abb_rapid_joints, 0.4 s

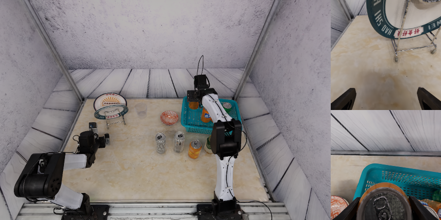R joints 8 124 115 -37 5 4, 586 -245 187, 70 0 -71, 0 -100 0, 66. L joints 0 88 24 34 -7 0, 384 329 70, 86 12 -50, 11 -99 -6, 88. Camera -140 -64 884, 66 0 -75, 0 -100 -1
T_ROB_R: MoveAbsJ [7.7,124.0,115.0,-37.0,4.7,4.4], vmax, fine, tool0;
T_ROB_R: g_MoveTo 65.8;
T_ROB_L: MoveAbsJ [0.5,88.2,24.3,33.8,-6.7,-0.4], vmax, fine, tool0;
T_ROB_L: g_MoveTo 88.2;

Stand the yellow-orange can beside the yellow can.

T_ROB_R: MoveAbsJ [7.8,108.5,107.1,-40.0,5.3,4.7], vmax, fine, tool0;
T_ROB_R: g_MoveTo 24.9;
